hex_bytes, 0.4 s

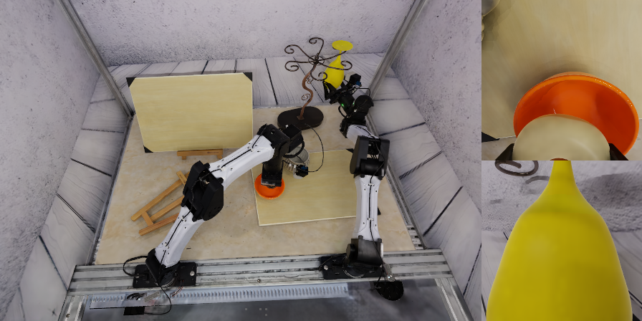R 371 697 868, -45 -30 84, 88 3 48, 74. L 95 786 446, 6 100 6, -14 7 -99, 59. Camera 891, -2 83 55, 100 2 0

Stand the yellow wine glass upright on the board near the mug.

7F58017FF8008008004468048057FD8008008006C3
